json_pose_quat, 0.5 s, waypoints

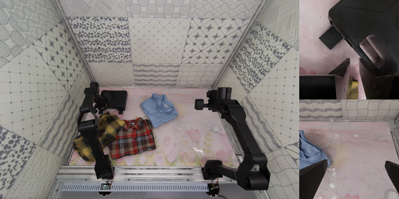R 351 -295 269, 73 3 -68, 1 -100 -2, 86. L 444 415 87, 24 0 -97, 74 -65 19, 13. Camera -115 61 868, 63 0 -78, 0 -100 1
{"right": {"position": [0.351, -0.295, 0.269], "rotation": [0.013, -0.918, -0.002, -0.397], "gripper": 0.086}, "left": {"position": [0.444, 0.415, 0.087], "rotation": [0.051, 0.900, 0.417, 0.111], "gripper": 0.013}}

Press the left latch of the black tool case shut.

{"right": {"position": [0.351, -0.294, 0.269]}, "left": {"position": [0.424, 0.455, 0.077], "rotation": [0.007, 0.978, 0.059, 0.202], "gripper": 0.004}}
